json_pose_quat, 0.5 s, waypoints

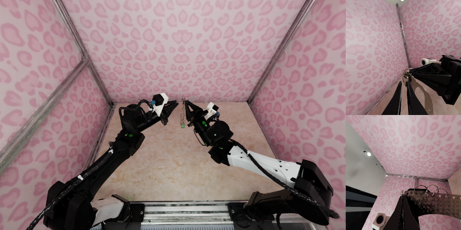R 361 -5 387, 84 45 29, 23 18 -96, 2. L 355 52 392, 54 -83 13, -80 -56 -21, 11. Camera -49 60 800, 64 0 -77, -1 -100 -1
{"right": {"position": [0.361, -0.005, 0.387], "rotation": [0.699, -0.505, 0.320, -0.393], "gripper": 0.002}, "left": {"position": [0.355, 0.052, 0.392], "rotation": [0.286, 0.544, -0.373, 0.695], "gripper": 0.011}}

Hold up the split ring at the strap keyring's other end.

{"right": {"position": [0.359, -0.007, 0.396], "rotation": [0.649, -0.533, 0.253, -0.481], "gripper": 0.000}, "left": {"position": [0.353, 0.049, 0.399], "rotation": [0.252, 0.582, -0.397, 0.663]}}
